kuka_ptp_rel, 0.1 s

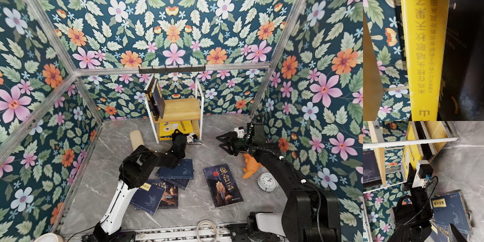R joints -4 75 52 -20 -44 57, 350 -210 200, 56 66 -50, -32 -39 -86, 46. L joints -41 136 81 46 -44 82, 523 5 97, 99 6 -13, -13 -2 -99, 12. Camera -99 0 821, 70 -3 -71, -6 -100 -2

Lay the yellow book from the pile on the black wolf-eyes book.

R: GRIP(45.9)
L: PTP_REL {A1 0.29, A2 0.55, A3 0.54, A4 0.55, A5 0.35, A6 0.06}
L: GRIP(0.0)
